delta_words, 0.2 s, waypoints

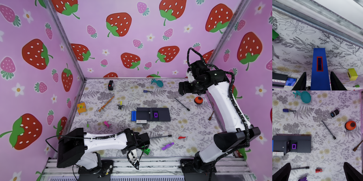R 307 575 475, -1 89 45, 100 1 1, 92. L -50 823 230, -11 97 24, -91 0 -42, 41. Camera 883, 0 77 64, 100 0 0

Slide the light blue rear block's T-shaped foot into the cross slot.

R right 1 tipaway 0 L up 2 tipaway 0 close 41
